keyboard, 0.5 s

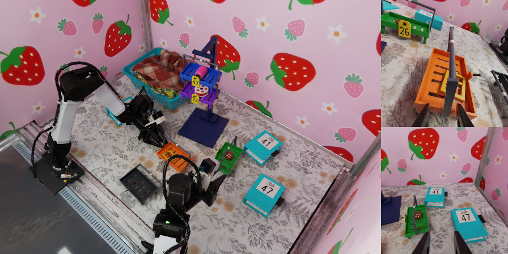R 81 797 492, 71 17 68, 69 0 -72, 29. L -123 978 754, 71 23 -67, -59 -33 -74, 32. Camera 1025, -1 76 65, 100 1 0

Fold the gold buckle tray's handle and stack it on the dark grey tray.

L> a25 r33 w13 i5 q2 j1
